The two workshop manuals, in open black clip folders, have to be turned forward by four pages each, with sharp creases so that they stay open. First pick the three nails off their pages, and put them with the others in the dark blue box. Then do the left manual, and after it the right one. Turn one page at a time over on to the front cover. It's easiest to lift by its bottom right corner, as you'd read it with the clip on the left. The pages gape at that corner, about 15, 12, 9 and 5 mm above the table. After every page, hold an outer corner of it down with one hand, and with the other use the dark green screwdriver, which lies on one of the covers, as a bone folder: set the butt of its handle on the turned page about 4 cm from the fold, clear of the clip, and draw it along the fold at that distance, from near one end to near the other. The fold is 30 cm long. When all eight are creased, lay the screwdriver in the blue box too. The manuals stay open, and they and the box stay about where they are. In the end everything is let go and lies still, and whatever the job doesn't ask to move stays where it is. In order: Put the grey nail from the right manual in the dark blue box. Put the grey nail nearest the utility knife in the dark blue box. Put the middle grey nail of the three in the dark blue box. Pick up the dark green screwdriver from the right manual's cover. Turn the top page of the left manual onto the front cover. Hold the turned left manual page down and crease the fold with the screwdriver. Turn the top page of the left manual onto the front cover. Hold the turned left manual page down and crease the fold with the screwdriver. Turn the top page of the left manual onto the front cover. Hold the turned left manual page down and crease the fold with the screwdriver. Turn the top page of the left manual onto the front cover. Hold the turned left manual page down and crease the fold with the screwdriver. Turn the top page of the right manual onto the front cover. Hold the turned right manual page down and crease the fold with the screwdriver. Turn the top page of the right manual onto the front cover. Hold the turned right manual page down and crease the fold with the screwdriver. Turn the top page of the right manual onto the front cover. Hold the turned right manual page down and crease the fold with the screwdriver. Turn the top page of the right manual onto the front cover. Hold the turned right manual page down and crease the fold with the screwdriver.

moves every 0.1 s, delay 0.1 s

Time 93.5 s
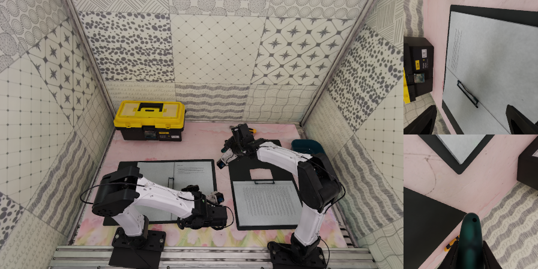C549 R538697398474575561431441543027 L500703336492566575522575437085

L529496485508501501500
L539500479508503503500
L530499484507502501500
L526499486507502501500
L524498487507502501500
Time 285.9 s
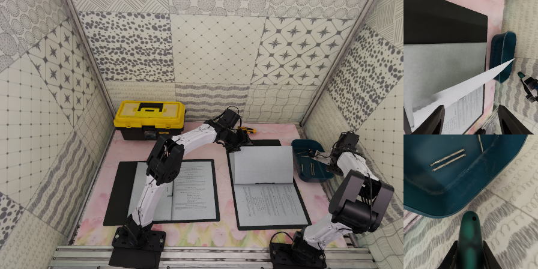C549 R657694372552579533539444573026 L560689395571569515570429498065

R467500496500505502490 L500531517500512502500
R470500493501508501490 L499535512499512502500
R468502491500510501490 L502536509499513501500
R461502490499510501490 L506538511500515500500
R469501493500508502490 L503532507499512500500
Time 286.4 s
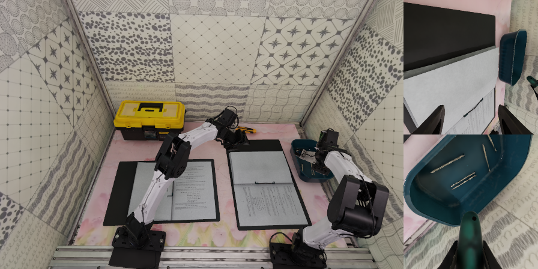C549 R641694372552580531542445572026 L561701403571570509570430489065

R471501491500510501490 L500528501498509501500
R470501490500511501490 L499521496497507500500
R462500490500511501490 L502518496498506499500
R471499492500509501490 L502517496498505499500
R474502493500510500490 L500521497498504499500
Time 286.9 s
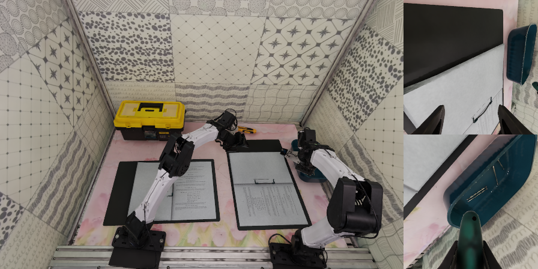C549 R625695371551581528546447571026 L561707404571570506570431485065

R473505495501511500490 L499523496497503500500
R475505497501510500490 L499524496497503500500
R482519499500508500490 L498524496497503500500
R493529499500507499490 L498525496497503500500
R501537500500506498490 L497526495497503500500
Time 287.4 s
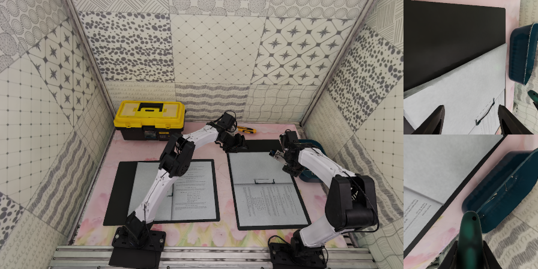C549 R616700370552582524552447567026 L561710404571570506570430485065

R503540500500505498490 L497524496497503500500
R502534503501503499490 L497522496498503500500
R502524506503502499490 L498519498498503499500
R502519506503502499490 L497520497497503500500
R501516504502502499490 L497519497497503500500
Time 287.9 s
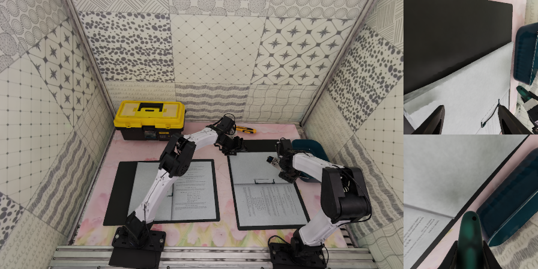C549 R617712369553582523553448567026 L560713403571571505570431485065

R501516502 L496520496497503500500
R501515500 L496521495497503500500
R501514499 L496521495496503501500
R500514498 L497519496496503501500
R499514498 L497518496496503501500
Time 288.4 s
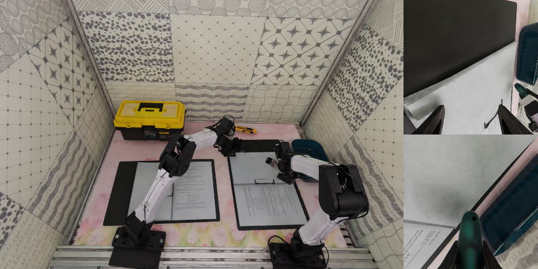C549 R617716370553582523553447566026 L559716403570571505571431485065

R499514498 L496519496496502501500
R499511498 L497518496496502501500
R500508498 L497517496496502501500
R501506498 L497517496496502501500
R501505497 L497517496496502501500
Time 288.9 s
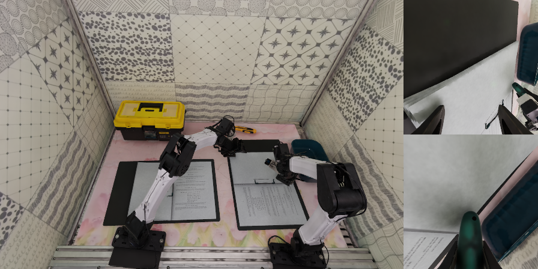C549 R616718370552582524554447565026 L559716403570571505571431486065

R501506497 L497517496496502501500
R501505496 L497515496497502501500
R501505497 L498511497497502501500
R501505497 L498510496498502502500
R501505497 L498510497
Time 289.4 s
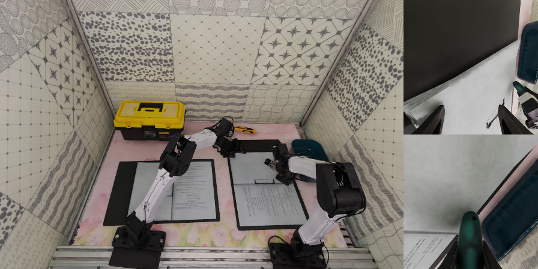C549 R616718370554581524553445565026 L559718403571570502570430486065

R500505497 L498510497499500503500
R500505497 L498510497499500503500
R500505497 L498510497499500503500
R491505501 L496510496499500503500
R482506504499499502490 L493510494498499503500
R473506505499499503490 L493510494498499503500
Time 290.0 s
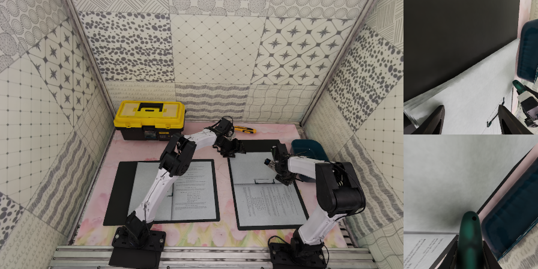C549 R616718370557579523552444564026 L559718403572570501569429485065

R465506506499499506490 L493510494498499503500
R455507506499498510490 L494510494498499504500
R448507506499496513490 L494510494499499505500
R445507503500496514490 L494510494499499505500
R445507501500496513490 L494510494499498505500
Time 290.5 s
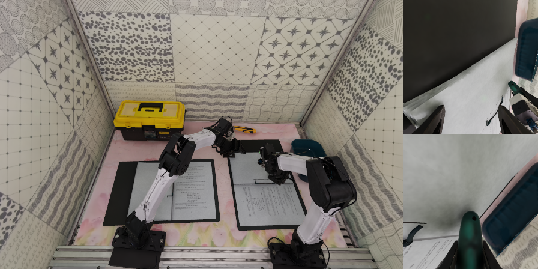C549 R606718372560576524549441564026 L559717403573568501567428485065

R445507499500496512490 L493510495499498505500
R445507498500496511490 L493510495498498505500
R446507498500497510490 L493510495498498506500
R446506497499497510490 L493510495498498506500
R446506497499497510490 L493510495498498506500
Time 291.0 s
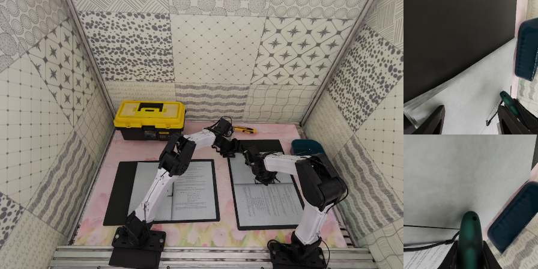C549 R591718372558575530547438563026 L559717402573568501567428484065

R447506497499497511490 L493510495498498506500
R447506496499497511490 L493510495498498506500
R447506496499497510490 L493510495498498505500
R446506496500495510490 L493510495498498506500
R446505495500494509490 L493510495498498506500
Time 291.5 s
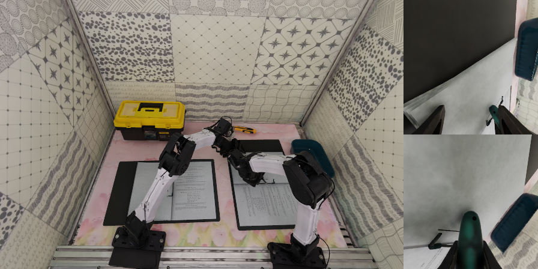C549 R576718372557574536544436563026 L559717402573568501567428484065

R447505495501492509490 L494510495498498506500
R449505496500492509490 L493510495498498506500
R459505497500494509490 L493510495498498506500
R463505498499495509490 L493510495498498506500
R465505498499495509490 L493510496498498505500
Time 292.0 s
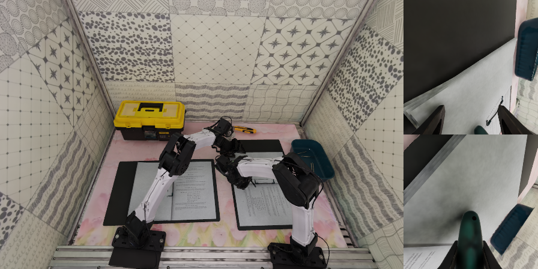C549 R564719370554572544538433564026 L559717402573568501567428484065

R465504499499495509490 L493510496499498505500
R466504499498495509490 L493509496499498505500
R471504500498496509490 L493510496498498505500
R473504500498497509490 L493510496498498506500
R473504500498497509490 L493510496498498506500
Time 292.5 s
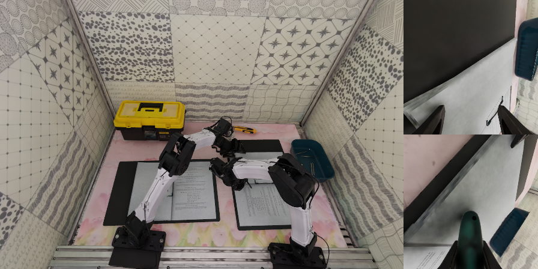C549 R560719370552571547535432564026 L559717402573568501567428484065

R470504500498497509490 L493510496498498505500
R469504499497497509490 L494509497499498505500
R472504499497498509490 L493509497499498505500
R476504499497498509490 L493510496498498505500
R480504499497499509490 L493510496498498505500
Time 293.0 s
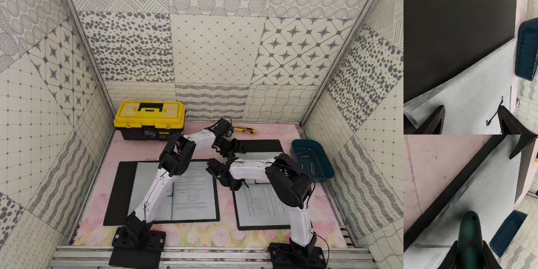C549 R556719370551571548535431564026 L559717402573568501567428484065

R481504499497498509490 L493510495498498506500
R481504499497498509490 L493510495498498506500
R481504499497498509490 L493510496498498505500
R481504499497498509490 L493509496498498505500
R483504499497498508490 L493509496498498505500
R486504498497499506490 L493510496498498505500
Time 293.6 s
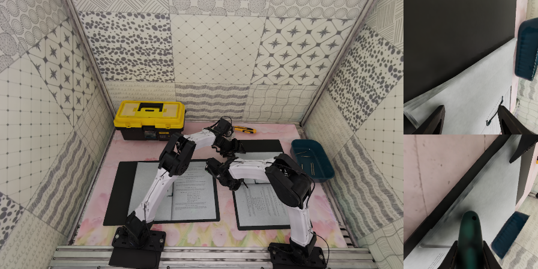C549 R554719370550572548536433564026 L559717402573568501567428484065

R487504498497499506490 L493510496498498505500
R488504499497499506490 L494509496498498505500
R492504498498499504490 L494510495498498505500
R494504498498499503490 L493510495498498506500
R494504499498499503490 L493510496498498506500
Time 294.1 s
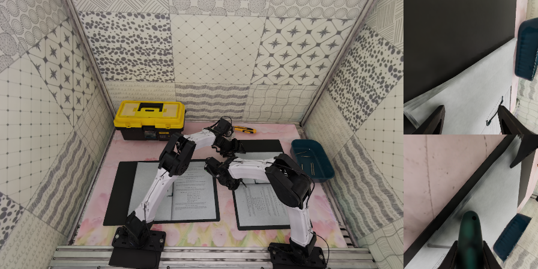C549 R553719370547574548538434565026 L559717402573568501567428484065

R503491498498499502490 L493510496498498506500
R512479497498499501490 L493509496498498505500
R518470496497500500490 L493509497499498505500
R528459496 L493509497499498505500
R539450496500501493490 L494509496498498505500
R546449497500502490490 L493510496498498505500
R544447496500502488490 L493510496498498505500
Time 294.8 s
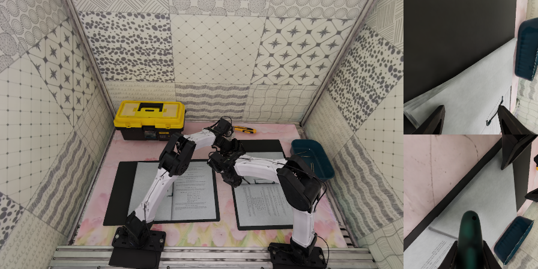C549 R554708370540579546542440568026 L559717402573568501567428484065

R539445495500501488490 L493510496498498505500
R533440497501501489490 L493510495498498506500
R532435499502502490490 L493510495498498506500
R533433500502502491490 L493510496498498505500
R534441499501502490490 L493509497498498505500
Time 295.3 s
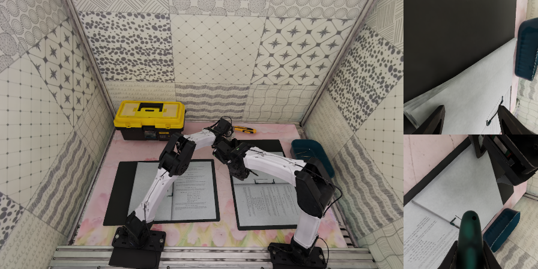C549 R556693370540579546541440568026 L559717402573568501567428484065

R545452501503506494490 L493510496498498505500
R553462504505510498490 L494510496498498505500
R562474509508513502490 L494510496498498505500
R565484511509514505490 L494510496498498505500
R555493508508512504490 L493510496498498505500
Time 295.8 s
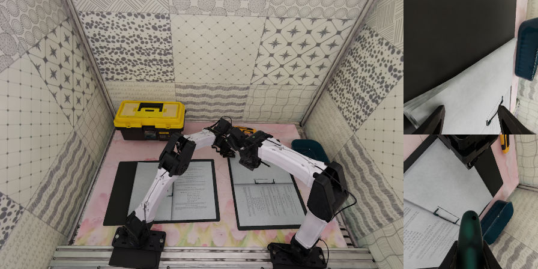C549 R569684374540580544553441561026 L559717402573568501567428484065

R548496511509511504490 L493495495499498505500
R545496513510510505490 L493480495499498505500
R545496512510511506490 L493468496499498504500
R550494513511512507490 L491454494500498503500
R550494515511513508490 L491440493
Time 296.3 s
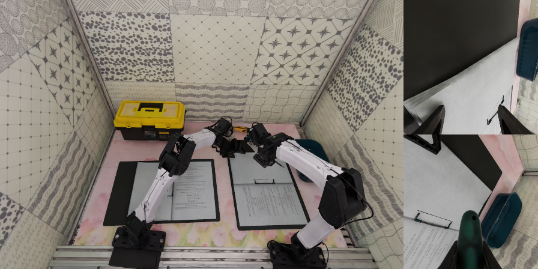C549 R583687379535582545568445549026 L557718401570571500571431487065

R546494512510511507490 L494432494503499498500
R545495512510511507490 L490426490506500495500
R543496511510511507490 L486424486508500494500
R545496511510512507490 L480428479508500494500
R545495511511513507490 L477435477507500494500
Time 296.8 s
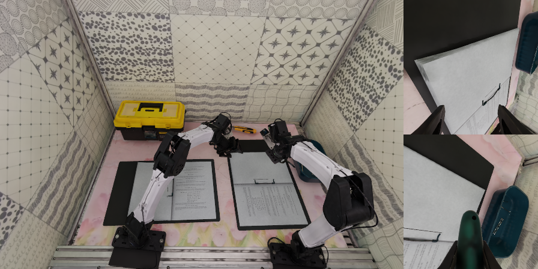C549 R597690385528583547582453534026 L551706394567574498573433489065

R545496511510512507490 L475441477507500494500
R545497510510512507490 L474445478507500494500
R534496506508510504490 L483452487507500494500
R534499506507510504490 L483450486507500493500
R536502507506511505490 L481450482507500494500
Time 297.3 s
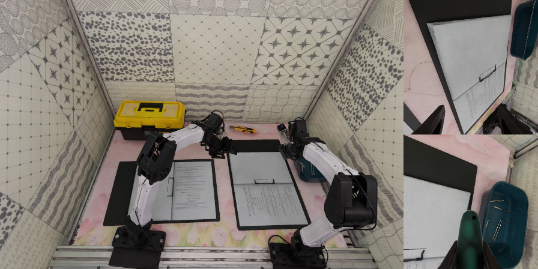C549 R609690391524581553590461520026 L541697386567574499573433488065

R543506508506513507490 L475450475506500494500
R538504504505512504490 L483451484506500493500
R538502506506512506490 L492458493507501493500
R541501509508513508490 L499468499506501494500
R541503509507514508490 L500474498504501495500
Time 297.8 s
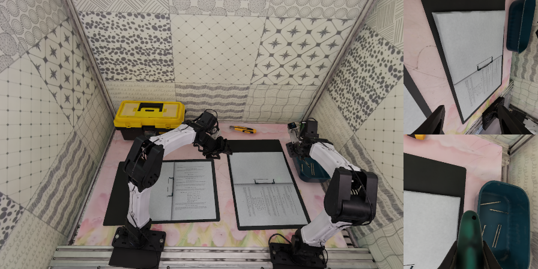C549 R619693395518581556595472510026 L535690380568574500573433488065

R548502511508516509490 L501474499504501494500
R547498515510516510490 L501474499505501494500
R544492516511515508490 L501474500505501494500
R547492516511516509490 L501478500504500495500
R547494516511516510490 L502486501503500497500
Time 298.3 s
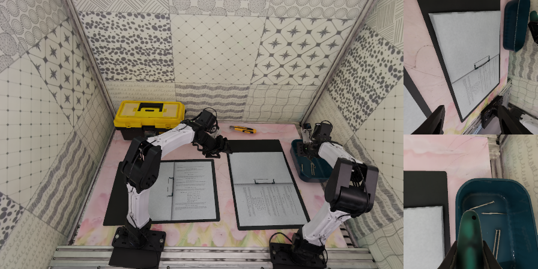C549 R634699401514580559599488492026 L534684379571571502570430485065

R544494514510514509490 L502496502
R542503513508514507490 L502501502
R537511513508512506490 L502501502
R530521513506510503490 L502501502
R525525510505508500490 L502502502
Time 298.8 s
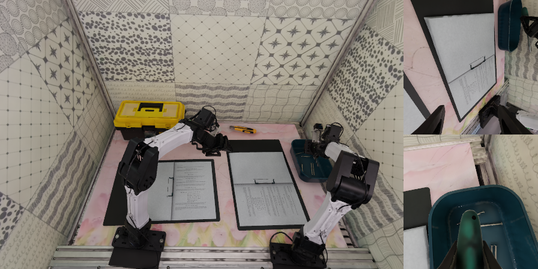C549 R644706406511578562598501482026 L535683379571570502570430484065

R521519507504507498490 L501502501
R519515504504506497490 L501502501
R518514500502506497490 L501502501
R517516497501506497490 L501502501
R516515495500506497490 L501502501
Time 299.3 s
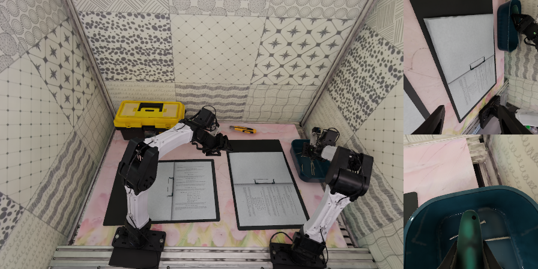C549 R645715410511576565598502481026 L535683380571570502569430484065

R515512494500506497490 L501502500
R515509493500506497490 L501502500
R515508493500506497490 L500502501
R515508492500506497490 L500502501
R514510492499506498490 L500502501
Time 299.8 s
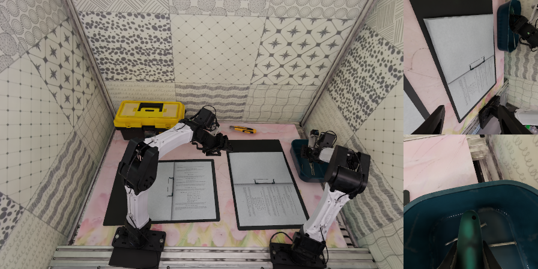C549 R646719411511575565598502481026 L535683380571570503569430484065

R514510491499506498490 L500502500
R514507491499506498490
R514504490499506498490
R514502491499506497490
R514501491499506497490
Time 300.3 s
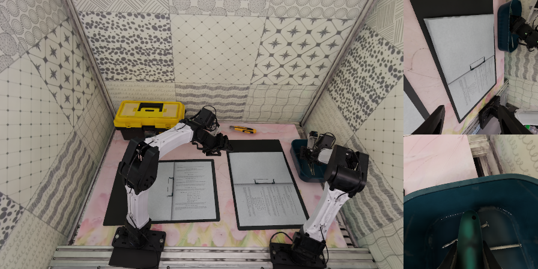C549 R646721411511575566598502481026 L535683380571570502570430485065

R514502490498506498490
R514502490498506498490
R514501490498506498490
R512500492499505498490
R508498496499503498490
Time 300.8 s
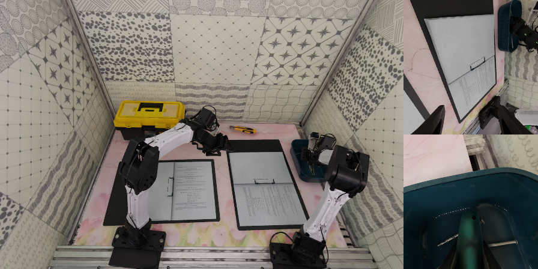C549 R648723409514576564597501477026 L535683380571570503570430485065

R504496499
R502494502
R500494502
R500494502
R500494502
R500494502
R500494502
R500495502
R500495502
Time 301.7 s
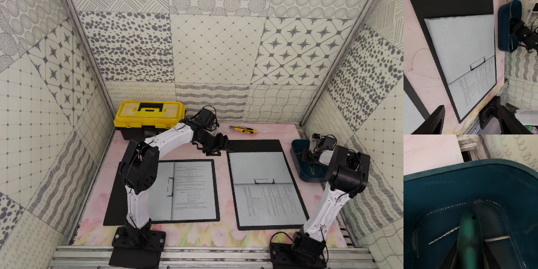C549 R649723408515576563597500476026 L535683380571570503570430485065

R500495502
R501495502
R500497502
hold
hold
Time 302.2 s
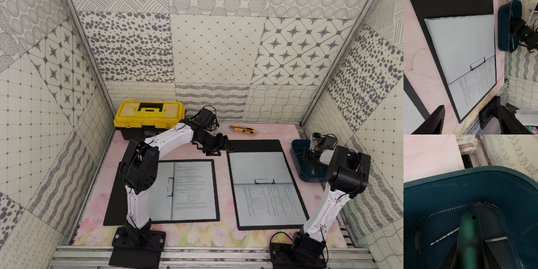C549 R649722409515576564597500476026 L535683380571570503570430485065

hold
hold
R500501500500500500514
R500501500500500500511
R499501500500500500510
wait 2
